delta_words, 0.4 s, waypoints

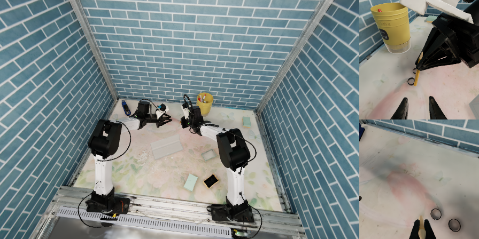R 31 762 632, -45 57 69, 87 12 48, 6. L -53 738 614, 90 34 28, 29 2 -96, 26. Camera 861, 1 77 64, 100 -2 0

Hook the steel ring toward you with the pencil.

R left 11 up 17 near 22 tipnear 6 ccw 3 tipleft 7 close 6 L right 8 down 18 near 11 tipnear 3 cw 10 open 1
